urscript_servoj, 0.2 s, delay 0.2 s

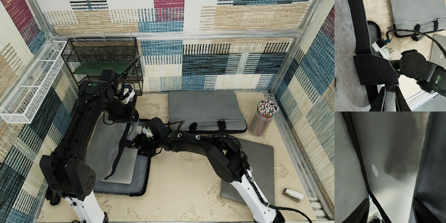R joints 48 137 100 -4 -31 68, 344 206 49, 4 83 -56, -8 -55 -83, 61. L joints -10 101 110 -81 21 -3, 364 181 250, 22 -40 -89, -21 -91 35, 15. Camera -124 40 876, 64 1 -77, -1 -100 -3
servoj([0.8415, 2.3851, 1.7410, -0.0649, -0.5426, 1.1845]) # right
rq_move(86) # right
servoj([-0.1660, 1.7679, 1.9239, -1.4079, 0.3681, -0.0536]) # left
rq_move(212) # left

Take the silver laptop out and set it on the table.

servoj([0.8672, 2.4120, 1.7632, -0.0417, -0.5033, 1.1878]) # right
rq_move(102) # right
servoj([-0.1520, 1.7817, 1.9306, -1.4157, 0.3600, -0.0158]) # left
rq_move(255) # left
